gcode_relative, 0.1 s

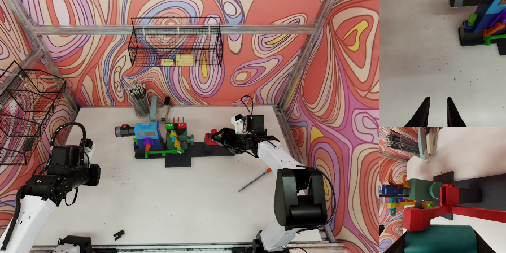R 403 -180 149, 46 68 -56, 3 -65 -76, 67. L 253 285 181, 61 -4 -79, -8 -100 -1, 22. Camera -129 -56 880, 64 0 -77, -1 -100 0

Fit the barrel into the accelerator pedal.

T1 G91 G1 X-0.1 Y0.2 Z-0.6 A2.4 B0.0 C0.1 S53.7
T2 G91 G1 X0.0 Y0.0 Z0.0 A0.0 B0.0 C0.0 S22.0
